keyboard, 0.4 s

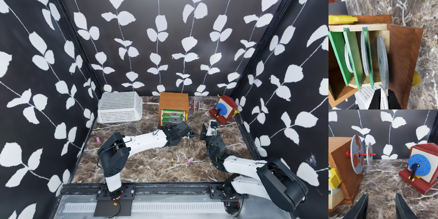R 271 684 446, 6 10 99, 100 0 -6, 42. L 61 713 433, 4 70 72, -5 72 -69, 12. Camera 856, 1 77 64, 100 -1 0

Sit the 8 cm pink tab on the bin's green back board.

L> a85 r8 s10 k6 q21 l10 x1
